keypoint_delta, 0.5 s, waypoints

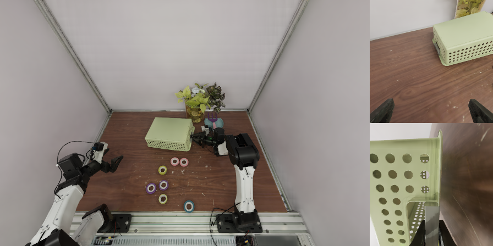R 35 743 510, -92 15 35, 14 99 -6, 13. L -385 645 339, 38 41 83, 91 1 -43, 97. Camera 796, -1 76 65, 100 1 0

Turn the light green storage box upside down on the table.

R500497498499511494495484497 L500500499500499501500500501
